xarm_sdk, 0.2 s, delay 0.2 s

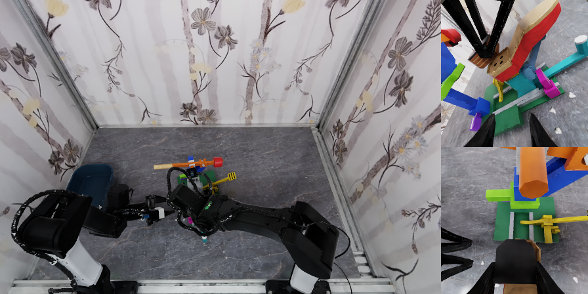R 274 27 142, 68 21 -70, 26 -97 -4, 39. L 271 121 82, 28 -93 -26, -78 -7 -62, 35. Camera -128 -65 903, 64 0 -77, 0 -100 0
right.set_servo_cartesian([273.9, 27.3, 142.4, -176.8, -45.1, 12.6])
right.set_gripper_position(370)
left.set_servo_cartesian([271.2, 121.2, 81.7, -112.4, -47.9, -146.1])
left.set_gripper_position(331)

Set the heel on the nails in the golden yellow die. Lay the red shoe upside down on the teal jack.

right.set_servo_cartesian([278.0, 19.4, 135.5, -179.2, -46.3, 12.3])
right.set_gripper_position(0)
left.set_servo_cartesian([271.1, 121.3, 80.0, -113.1, -48.1, -145.2])
left.set_gripper_position(338)
